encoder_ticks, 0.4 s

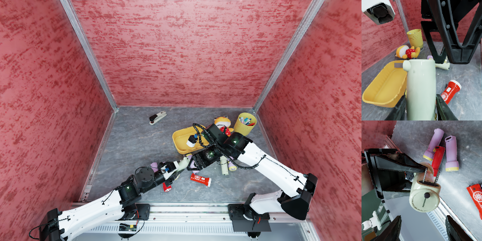R joints 47 81 81 -64 -34 19, 148 -7 248, -16 63 -76, 53 -59 -60, 54. L joints -57 36 17 9 0 11, 159 53 211, 53 -83 -19, -85 -49 -20, 36. Camera -114 61 901, 63 -2 -78, 0 -100 2
2581,2970,2967,1320,1664,2269,54,1399,2461,2246,2145,2050,2174,36

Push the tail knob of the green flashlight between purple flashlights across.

2645,2844,2835,1532,1829,2518,54,1396,2460,2251,2131,2047,2171,0
